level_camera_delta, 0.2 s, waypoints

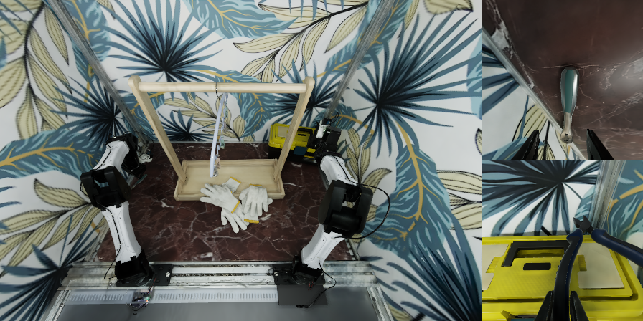R 391 562 604, 17 38 91, 98 0 -19, 15. L -552 732 472, -26 96 -8, 88 20 -43, 45. Camera 796, 1 78 62, 100 -2 0

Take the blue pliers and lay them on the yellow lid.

R495516509499499500485 L499514505500500500501
